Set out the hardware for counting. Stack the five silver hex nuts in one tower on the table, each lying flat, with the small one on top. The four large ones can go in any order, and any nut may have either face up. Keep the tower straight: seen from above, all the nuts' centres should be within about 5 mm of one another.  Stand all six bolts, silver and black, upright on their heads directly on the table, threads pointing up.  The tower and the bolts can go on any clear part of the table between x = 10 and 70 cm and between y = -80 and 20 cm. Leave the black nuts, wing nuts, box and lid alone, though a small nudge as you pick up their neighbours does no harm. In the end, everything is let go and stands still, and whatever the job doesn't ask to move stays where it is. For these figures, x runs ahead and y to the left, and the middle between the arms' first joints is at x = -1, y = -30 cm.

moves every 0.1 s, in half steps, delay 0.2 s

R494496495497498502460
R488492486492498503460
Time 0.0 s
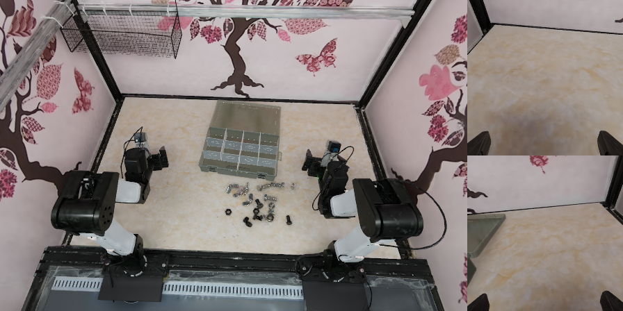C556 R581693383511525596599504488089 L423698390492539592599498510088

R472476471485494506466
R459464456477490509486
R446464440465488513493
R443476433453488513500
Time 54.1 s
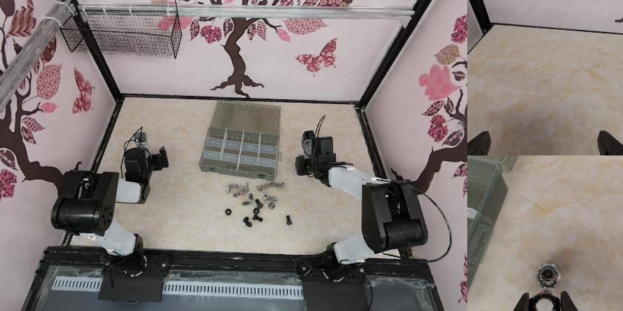C556 R566704381492578562599500513024 L423699390492539592599498510088

R502510520
R497508510
R496510505
R497510502
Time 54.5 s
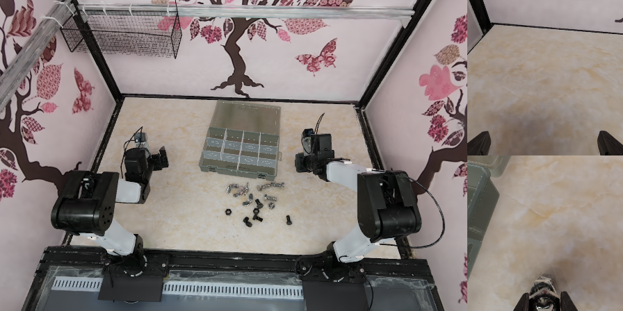C556 R567707385493578562599500511024 L423699390492539592599498510088

R496510501
R496510498
R497510495
R495510493
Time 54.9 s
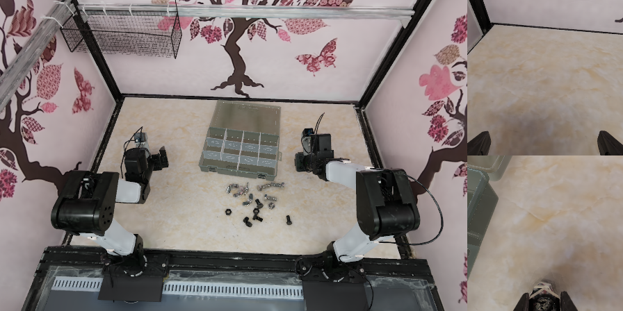C556 R567707386493577563599500511024 L423699390492539592599498510088

R495510493
R497510492
R497510492
R497510492
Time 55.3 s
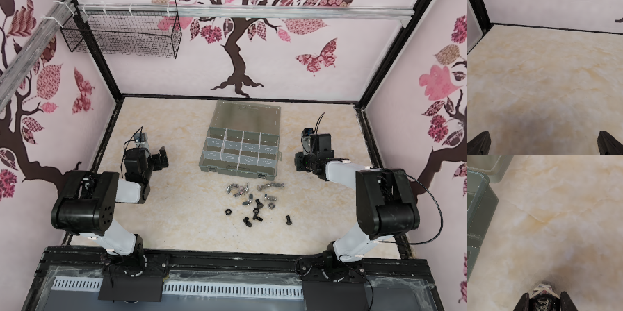C556 R567707386493577564599500511024 L423699390492539592599498510088

R499510491
R499508491
R498508494
R498504497
hold
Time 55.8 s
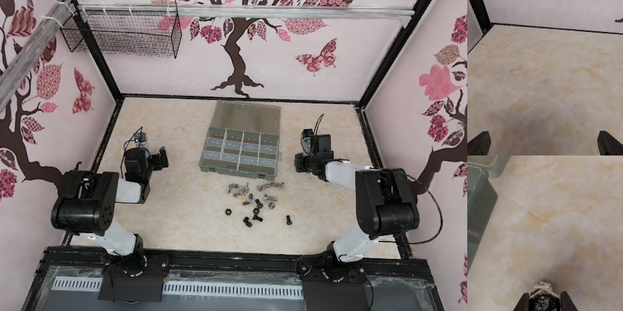C556 R567708385493578563599499512024 L423699390492539592599498510088

hold
hold
hold
R499498498
R497498500
R496498498
R494498499
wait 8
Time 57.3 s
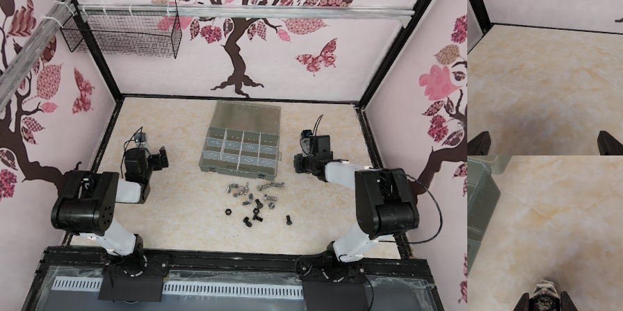C556 R566708385492578562599499513024 L423699390492539592599498510088

hold
R502494499500500500522
R502492499500500500522
R504476495497502500514
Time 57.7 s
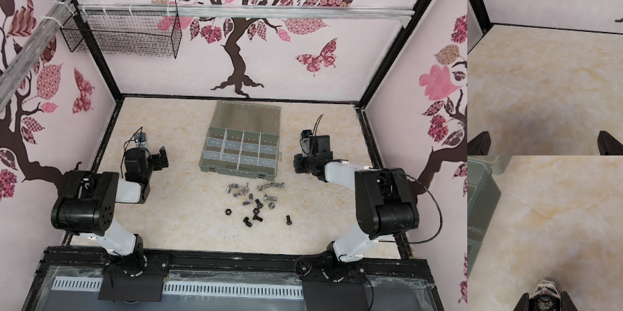C556 R566708385492578562599500513031 L423699390492539592599498510088

R505460489494502499500
R501442470490514497500
R497432453488524496500
R475448422490532497500
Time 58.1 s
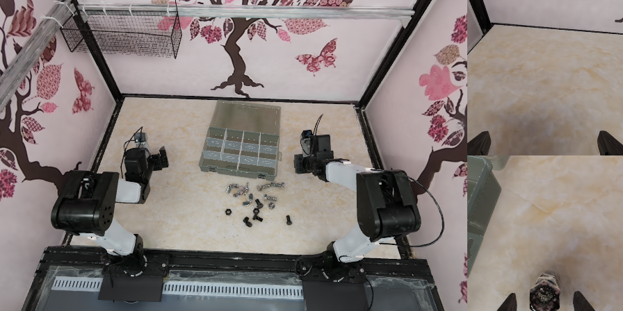C556 R566705383493579561599500512045 L423699390492539592599498510088

R463470399493540497500
R446500379498534497500
R441522368500530497500
R437534368506514498500
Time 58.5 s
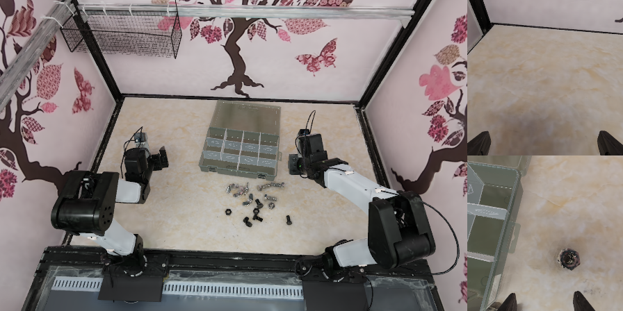C556 R555697370497579561600501503045 L423699390492539592599498510088

R432534376510502500500
R443538398511492502500
R450540422511486502500
R479536456509492499500
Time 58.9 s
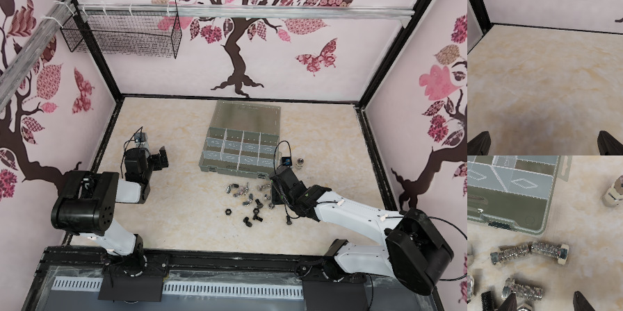C556 R539704346492579561599501511045 L423699390492539592599498510088

R495528479507496495500
R504512499504502495500
R506506505504504495500
R507500507505504497500
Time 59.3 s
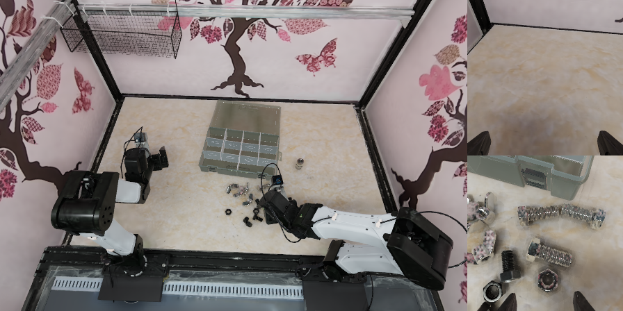C556 R535710339488578561598501518045 L423699390492539592599498510088

R507500507504504495500
R509500506504504495500
R511500505504504495500
R510500503504502495500
